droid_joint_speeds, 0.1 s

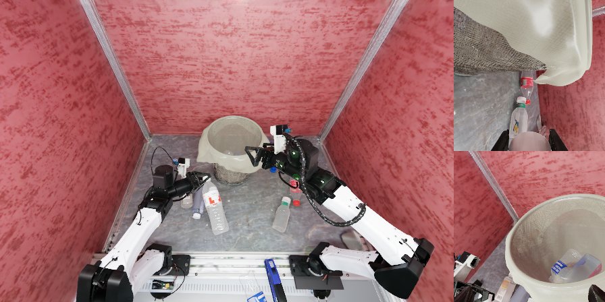R joints 38 69 71 -15 -2 23, 316 -52 381, 75 62 -24, 51 -77 -38, 89. L joints -9 57 34 -1 45 -55, 280 139 230, 53 -79 -29, -10 -40 91, 31. Camera -117 63 882, 64 -1 -77, 0 -100 1

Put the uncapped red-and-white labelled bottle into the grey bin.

[0.30, -0.17, -0.30, 0.37, 0.42, 0.33, 0.00, 0.33, 0.12, -0.24, 0.98, 0.02, -0.93, 1.00]
